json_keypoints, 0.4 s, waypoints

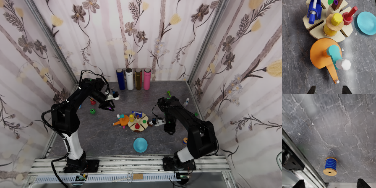R 182 -269 120, -21 -25 -95, 95 -28 -14, 61. L 322 126 173, -20 -59 -78, -97 1 24, 31. Camera -141 -59 877, 64 -1 -77, -2 -100 0
{"right": {"points": [207.4, -239.9, 233.8, 143.7, -257.9, 125.8, 220.8, -280.9, 114.7]}, "left": {"points": [345.3, 197.6, 266.4, 296.8, 126.6, 178.9, 346.6, 126.2, 166.6]}}

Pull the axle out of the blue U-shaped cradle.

{"right": {"points": [188.1, -268.4, 225.6, 135.2, -309.2, 118.1, 212.1, -333.0, 119.4]}, "left": {"points": [387.9, 135.1, 239.6, 325.3, 63.0, 162.4, 373.1, 62.3, 141.8]}}
